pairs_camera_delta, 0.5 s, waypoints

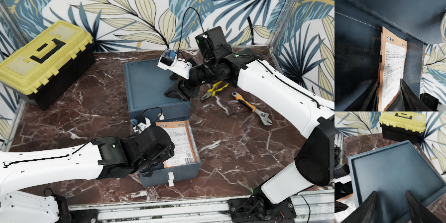R 12 -79 700, -72 18 67, 24 -84 48, 63. L -6 115 707, 43 0 90, 78 -50 -37, 42. Camera 777, 0 -55 -83

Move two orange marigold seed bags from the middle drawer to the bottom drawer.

R: position x=+9 y=+22 z=+19 rotation rx=-4.1 ry=+4.4 rz=-2.1 grip=-1 | L: position x=+9 y=-8 z=-10 rotation rx=+2.5 ry=+4.4 rz=+1.0 grip=-1
